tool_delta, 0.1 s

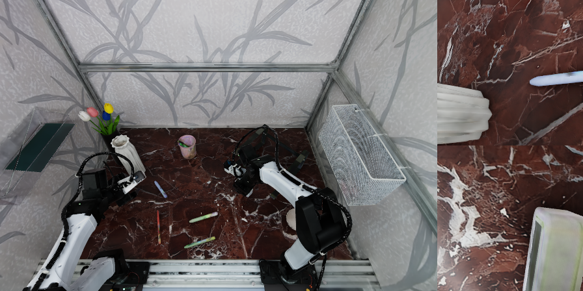R 98 788 425, -20 96 20, 63 -3 78, 56. L -343 730 403, 22 68 70, 57 49 -66, 57. Camera 885, 0 77 64, 100 0 0

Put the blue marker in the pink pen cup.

R496422474502490465493 L505516492485477542490
